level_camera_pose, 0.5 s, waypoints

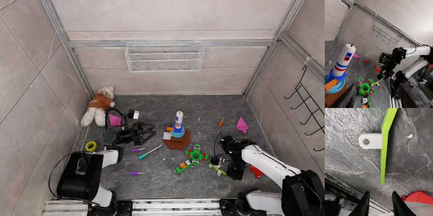R 366 844 265, 24 96 -12, 47 -1 88, 34. L -46 636 399, 98 -13 18, 9 -53 -84, 64. Camera 897, 0 77 64, 100 0 0
R591711316524596488547499588034 L489659350598487518509447416064

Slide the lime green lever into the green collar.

R592719316523597489546499589033 L489659350598487518509447416065
